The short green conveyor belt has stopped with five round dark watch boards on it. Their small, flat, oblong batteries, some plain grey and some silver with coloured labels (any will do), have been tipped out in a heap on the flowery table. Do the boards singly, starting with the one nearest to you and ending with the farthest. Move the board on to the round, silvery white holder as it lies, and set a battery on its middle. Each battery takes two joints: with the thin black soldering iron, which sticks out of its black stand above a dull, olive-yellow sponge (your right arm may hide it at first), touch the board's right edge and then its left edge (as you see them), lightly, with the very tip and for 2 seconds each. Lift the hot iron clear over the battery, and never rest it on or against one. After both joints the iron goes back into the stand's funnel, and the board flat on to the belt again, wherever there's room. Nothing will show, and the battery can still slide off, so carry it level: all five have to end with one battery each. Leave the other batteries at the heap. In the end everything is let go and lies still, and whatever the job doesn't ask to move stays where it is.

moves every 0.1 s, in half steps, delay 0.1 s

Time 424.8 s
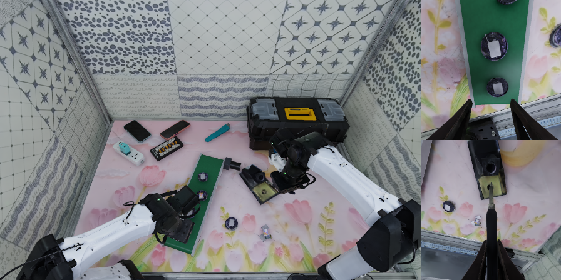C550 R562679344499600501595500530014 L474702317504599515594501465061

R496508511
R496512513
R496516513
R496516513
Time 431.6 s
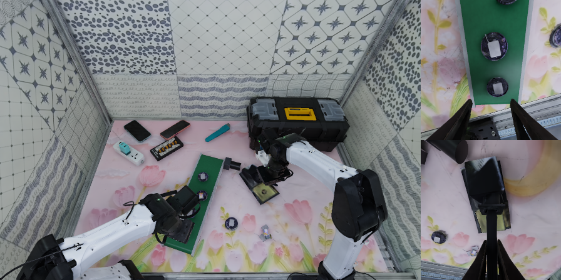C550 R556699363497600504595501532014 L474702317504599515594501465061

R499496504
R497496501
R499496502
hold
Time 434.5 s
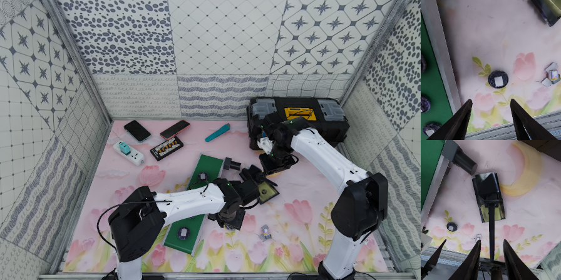C550 R556682364497600505595502532034 L517707329504599513594501465060

R501498496 L529508507
R501498496 L520506504
R501496498 L510510501
L502516501
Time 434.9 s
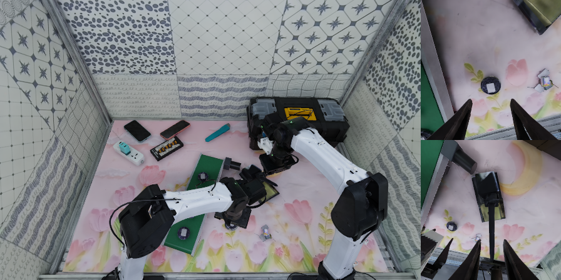C550 R556682364497600504595502532034 L521708330505599514594500465060

L500520500
L500522500
L498526499
L497528497
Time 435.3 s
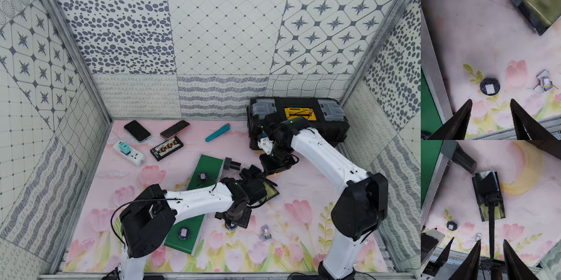C550 R556682364497600504595502532034 L522708330505599514594500465060

L495526496
L495522496
L495518496
L493518496
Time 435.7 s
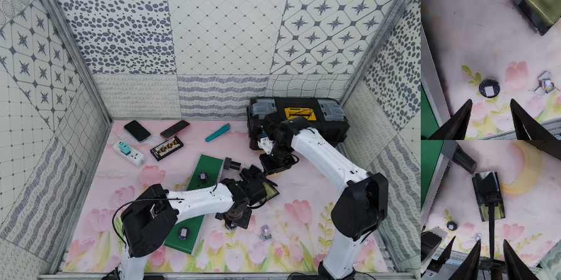C550 R556682364497600504595502532034 L522710330505599514594500466060

L493514496
L494508498
hold
hold
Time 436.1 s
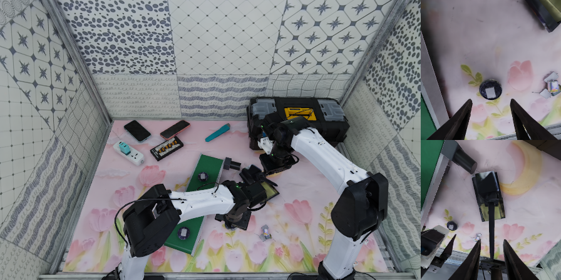C550 R556682364497600504595502532034 L521712330503599515594502466060

hold
hold
L499512504
L498520508
L499524510
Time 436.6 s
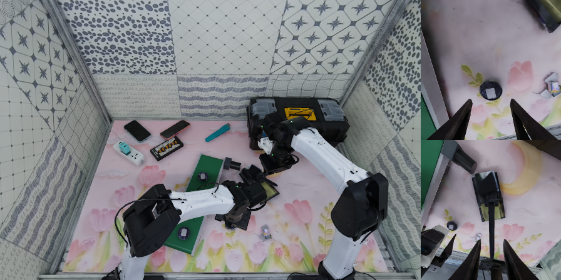C550 R556682364497600504595502532034 L521712330503599515594502466060

L500524508
L502520507
L500516506
L503516505
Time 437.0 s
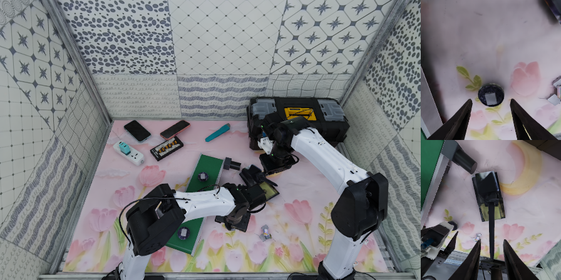C550 R556682364497600504595502532034 L521716330503599515594503466060

L503516503
L504514501
L504510501
L503504503
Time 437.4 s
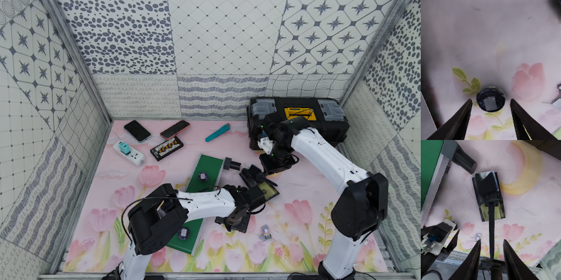C550 R556682364497600504595502532034 L521718330503599515594502466060

hold
hold
hold
L499500502501500498481
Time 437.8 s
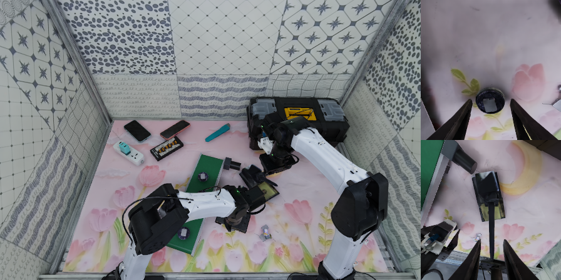C550 R556682364497600504595502532034 L522719330503599515594502466060

L499500502500500500481
L500500500500500500490
hold
hold
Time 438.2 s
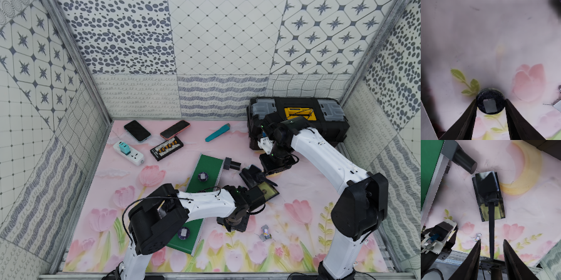C550 R556682364497600504595502532034 L522719330503599515594502466043

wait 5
L500484500500500500489
L500468500500500500489
L500438500500500500490
L503410503501500498491
L497396524501500496491
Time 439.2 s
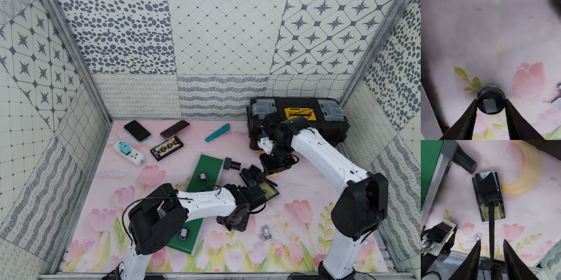C550 R556682364497600504595502532034 L521717330501599514594504466043

L485392541
L470418562
L460448573
L464470562
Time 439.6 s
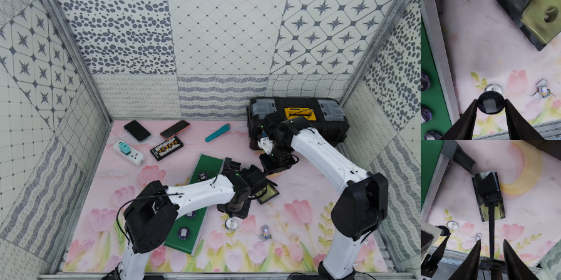C550 R556682364497600504595502532034 L520705338503599516595503468043

L472480562499508497490
L477488566497508497490
L482494564497508497490
L478496569496506499490
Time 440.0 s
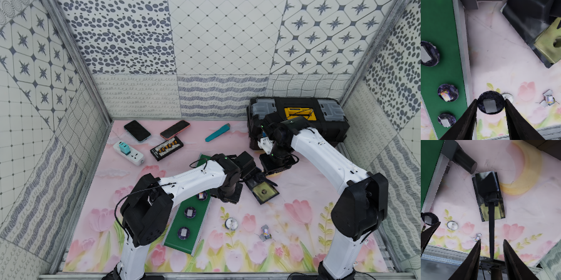C550 R556682364497600504595502532034 L515702350503599516595503469043

L478494569496508499490
L482492564499508497490
L479494567499508497490
L476494568497508497490
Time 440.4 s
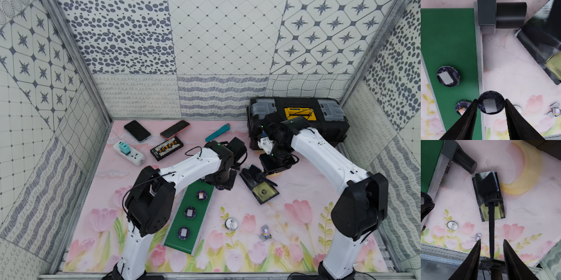C550 R556682364497600504595502532034 L510702362502599516595503469043

L482494564497508497490
L479496567497506497490
L478496569497506497490
L483496562497506497490
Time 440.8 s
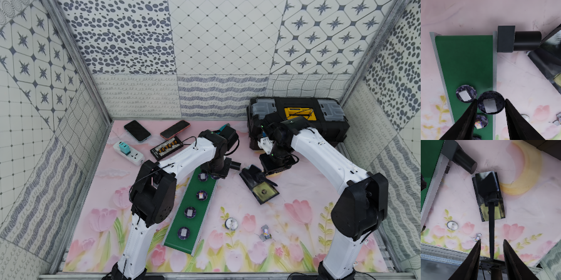C550 R556682364497600504595502532034 L506702374503599516595503468043

L478498562497506497490
L479500554496506499490
L482500551496506499490
L488500530496506499490
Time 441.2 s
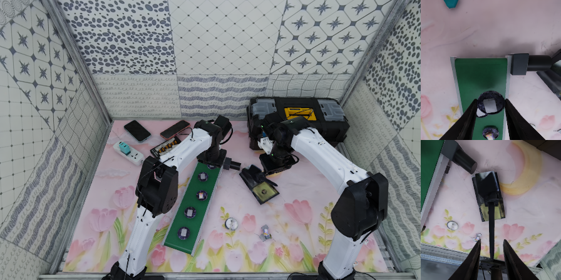C550 R556682364497600504595502532034 L503703385503599516595502468043

L492508518496506499490
L494512513497506497490
L496514520497504495490
L495512522
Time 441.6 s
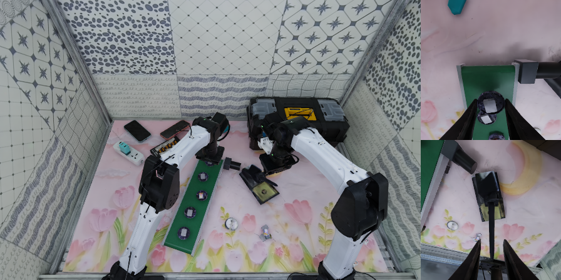C550 R556682364497600504595502532034 L501705389502599515594503467043

L499512516
L503510509
L507512504
L506514502
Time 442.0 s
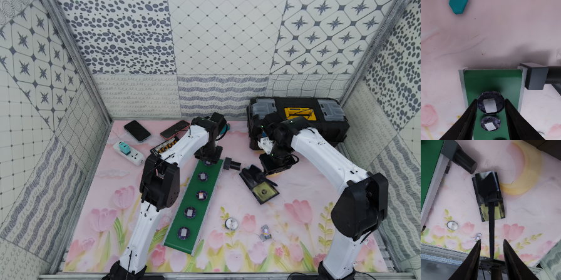C550 R556682364497600504595502532034 L500707391502599514594503467043

L504518501
L506516502
L505512504
L505508504
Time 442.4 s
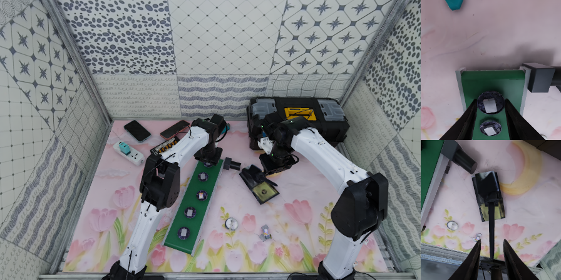C550 R556682364497600504595502532034 L500709390502599514594503467043

L505504504
L506504502
L504504501
L504504501
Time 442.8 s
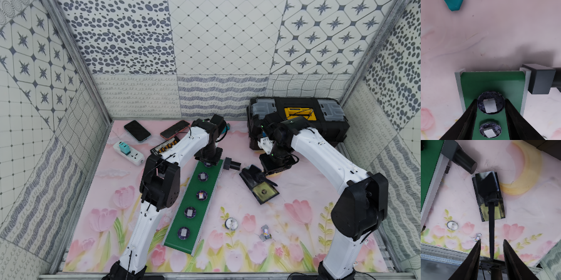C550 R556682364497600504595502532034 L500709391502599514594503467043

hold
hold
hold
hold
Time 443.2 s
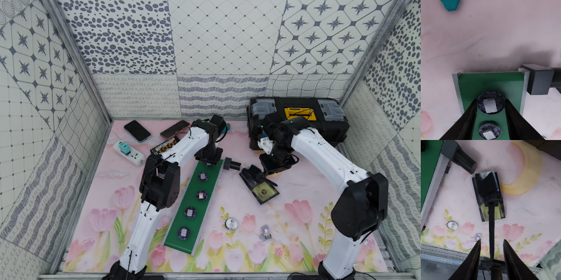C550 R556682364497600504595502532034 L500710391504599514594501466043

hold
hold
hold
L500498500499500502516
L500498500499500502516
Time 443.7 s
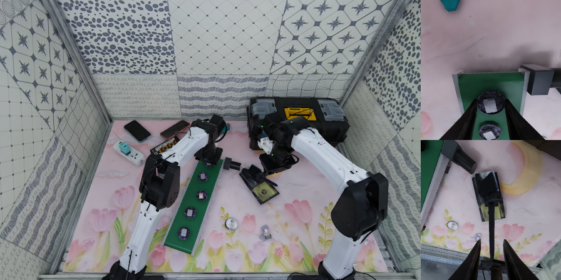C550 R556682364497600504595502532034 L500710391504599514594501466044

L500498500499500502512
hold
hold
hold
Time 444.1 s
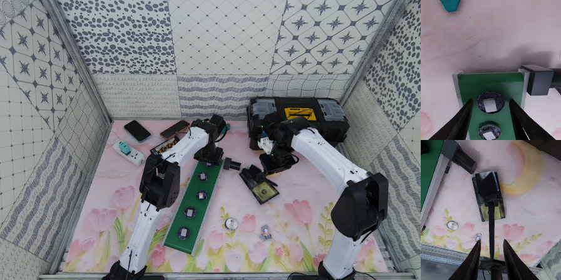C550 R556682364497600504595502532034 L500710391504599514594501466057

L501486498
L501474498
L501460498
L501454496
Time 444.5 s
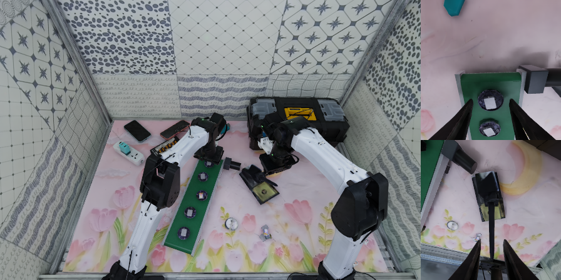C550 R556682364497600504595502532034 L501707392504599514594501466057

L494454486
L487456475
L469448451
L457426436
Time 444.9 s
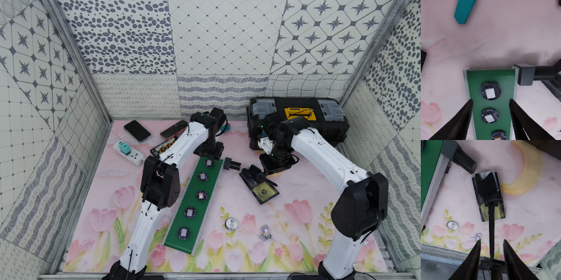C550 R556682364497600504595502532034 L500702391504599514594501466057

L457414438
L465406458510500495500
L479432479510500495500
L487466488505500497500
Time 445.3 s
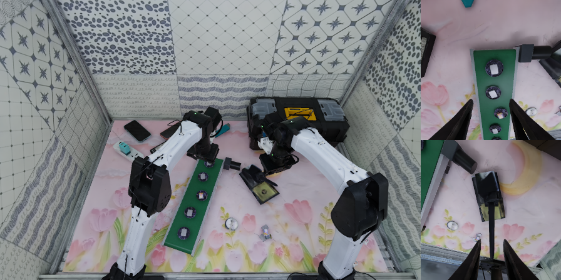C550 R556682364497600504595502532034 L495692382503599512594501466057

L492486493
L494490494
L493488496
L493486496
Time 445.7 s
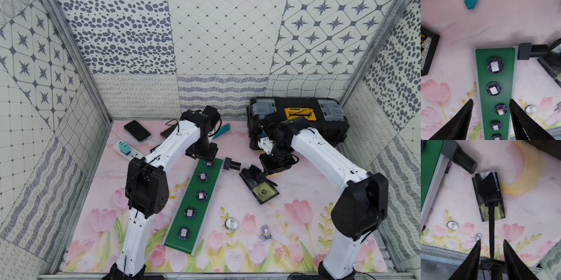C550 R556682364497600504595502532034 L494691382503599513594501466057

L495484496
L496482499
L499482502
L499490502
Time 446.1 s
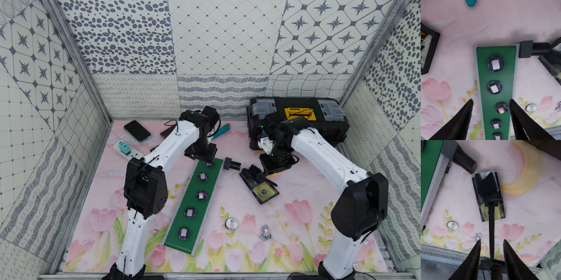C550 R556682364497600504595502532034 L493690381503599513594501466057

hold
hold
hold
hold
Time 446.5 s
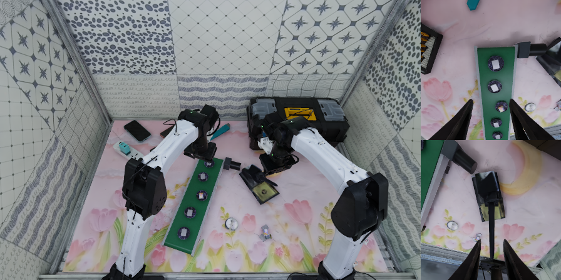C550 R556682364497600504595502532034 L493689381504599514594501466057

hold
hold
hold
hold
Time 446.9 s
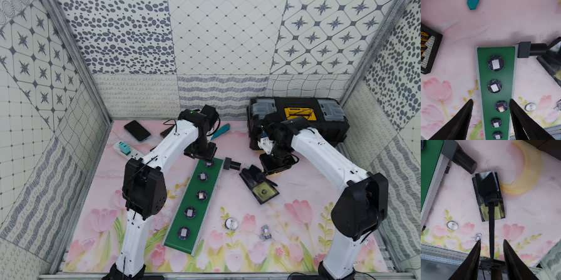C550 R556682364497600504595502532034 L493689381504599513594501466057

hold
hold
hold
hold
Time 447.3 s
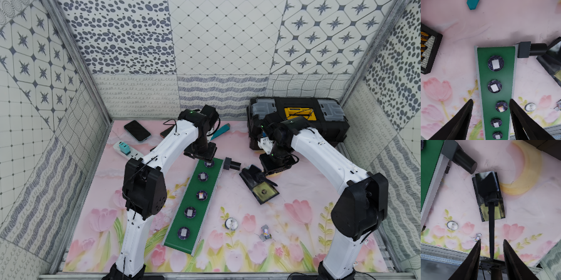C550 R556682364497600504595502532034 L493689381504599513594501466057

hold
hold
hold
hold
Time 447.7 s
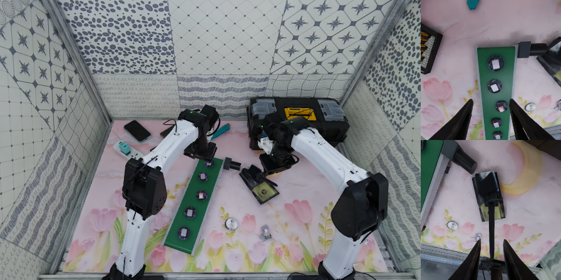C550 R556682364497600504595502532034 L493689381504599513594501466057

done
